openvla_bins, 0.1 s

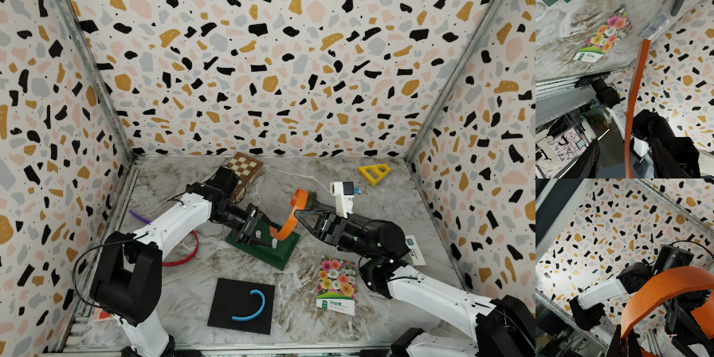R 72 79 657, -90 -42 -7, -10 5 99, 5. L 11 150 774, 87 45 21, 45 -89 6, 45. Camera 882, 4 -65 -76

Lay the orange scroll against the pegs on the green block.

128 128 128 128 128 128 0 128 128 128 128 128 128 119
